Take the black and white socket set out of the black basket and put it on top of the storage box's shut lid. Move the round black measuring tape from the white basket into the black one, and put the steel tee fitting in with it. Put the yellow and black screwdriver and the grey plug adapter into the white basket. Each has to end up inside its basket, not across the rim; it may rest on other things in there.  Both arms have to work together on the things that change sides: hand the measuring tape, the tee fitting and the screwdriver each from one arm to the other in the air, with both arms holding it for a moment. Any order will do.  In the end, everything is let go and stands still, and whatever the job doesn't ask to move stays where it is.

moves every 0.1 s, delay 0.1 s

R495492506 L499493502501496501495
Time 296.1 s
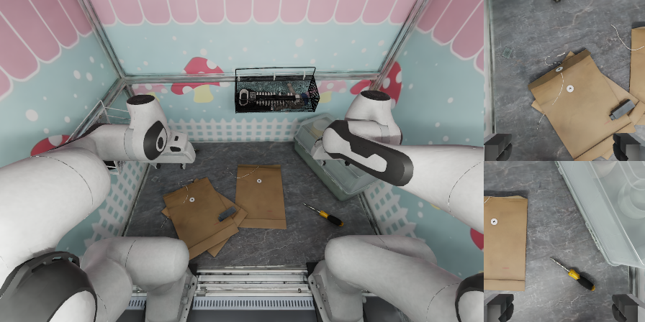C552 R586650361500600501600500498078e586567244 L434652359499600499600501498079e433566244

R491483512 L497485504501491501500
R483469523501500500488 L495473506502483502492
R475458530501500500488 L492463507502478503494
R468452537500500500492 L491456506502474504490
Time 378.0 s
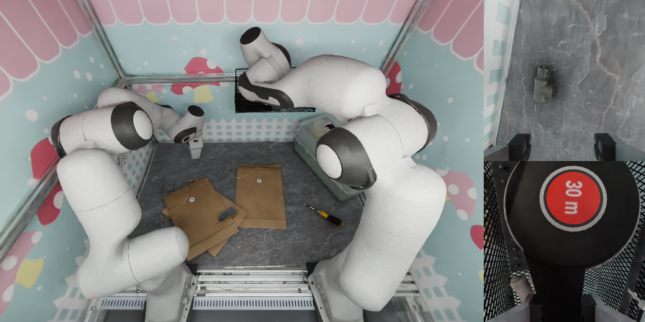C552 R532624442535586538498461592025e562571313 L430700431469594515532525409049e420582333

R500510506502502500490 L500493519499502500500
R500509505 L500493518
R499507504 L500493518499502500500
R499503503 L501493516
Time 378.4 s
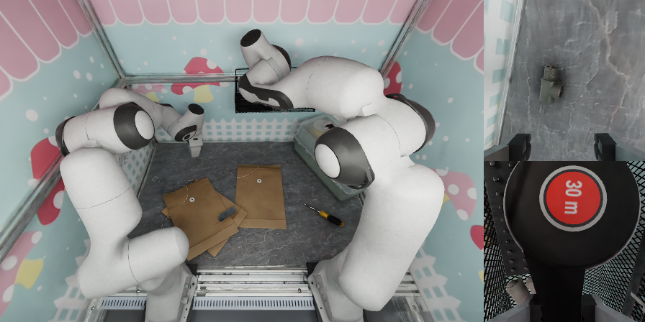C552 R532625444534586538500459591025e562572314 L429701434468594514532524408049e420584335

R499502501 L503492513
R499502501 L504492511
R499502501 L504491509
L504490509
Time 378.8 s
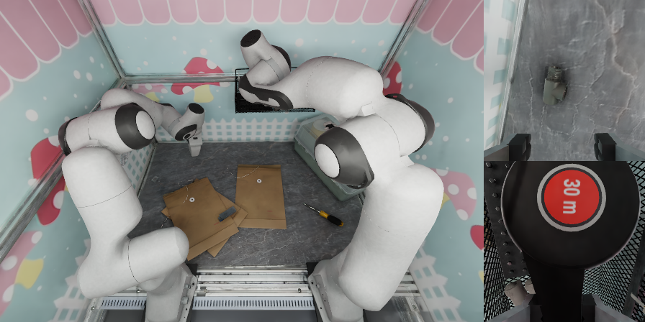C552 R532626444534586538501459591024e562572314 L428702436468594514532524408049e420586336

L503490509
L503491508
L502493504
L501496501
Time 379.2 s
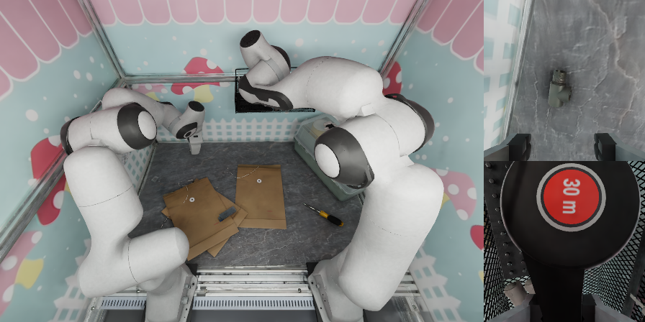C552 R532626444534586539500459591024e562572314 L429700438469594514531524408049e420586336

L499498499
L498498498
L498498498
L499498498
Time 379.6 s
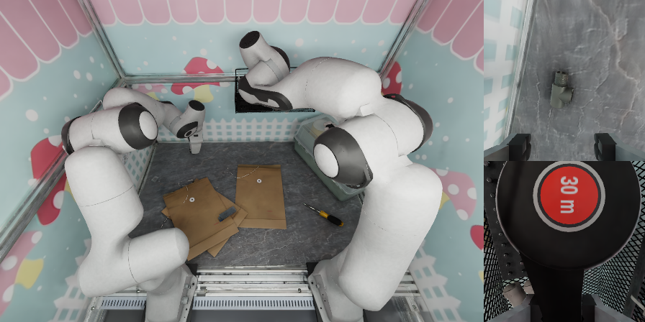C552 R532626444535585539500459591024e561572315 L430700438469594514530524408049e421586337

L500498498
L500498498
L500498498
L500498498
L500498498
L500499498
L500500498
L500500497
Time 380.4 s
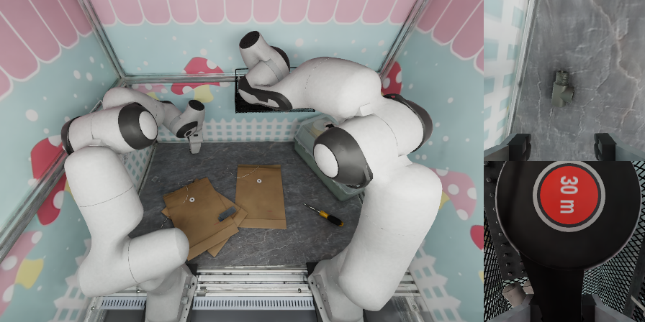C552 R532626444535585539500459591024e561572315 L429699438469594514530524408049e421586336

R501499499500500500519 L500500497
R501499499500500500519 L500500498
R501499499500500500519
hold
R500497500
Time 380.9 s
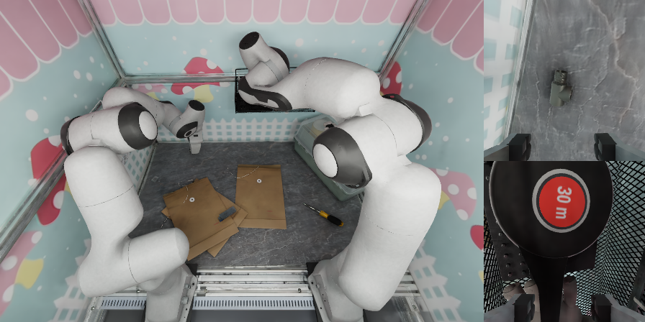C552 R532627444536585538500459591044e561572315 L429699438469594514530524408049e421585336

R500496500
R500496500
R500497499
R501498499
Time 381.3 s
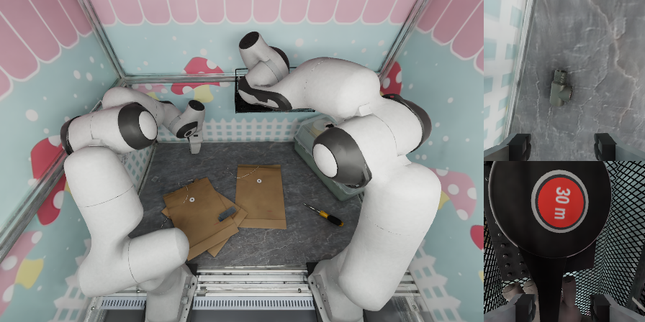C552 R532626444535585539500459591043e561572315 L429699438469594514530524408049e421585336

R497489494
R493480490
R489469484
R485461480
